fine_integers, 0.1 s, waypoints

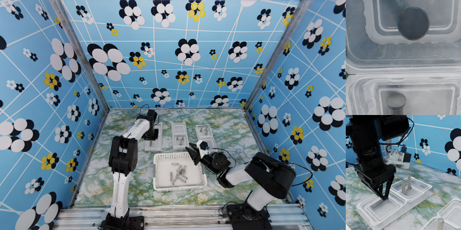R 308 -53 166, 75 67 0, 66 -75 -3, 30. L 454 166 46, 15 -2 -99, -14 -99 0, 27. Camera -74 84 878, 66 -7 -75, -10 -99 1
30808,-5327,16555,-17982,-6521,-17772,3011,45378,16589,4565,31203,-2132,2299,2673

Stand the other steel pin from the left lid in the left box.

30821,-5243,16541,-18069,-6599,-17649,3098,45358,17108,2978,31212,-1862,2062,2590
